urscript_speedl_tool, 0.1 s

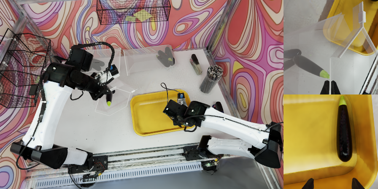R 186 743 295, 9 91 41, 99 -12 4, 50. L -165 571 352, 42 87 25, 52 -1 -85, 1. Camera 865, -2 86 50, 100 3 0

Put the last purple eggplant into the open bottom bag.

speedl(in_tool([-0.015, 0.023, 0.018, -0.07, 0.05, -0.01]), a=5) # right
rq_move(111) # right
speedl(in_tool([0.000, 0.000, 0.000, 0.00, 0.00, 0.00]), a=5) # left
rq_move(255) # left
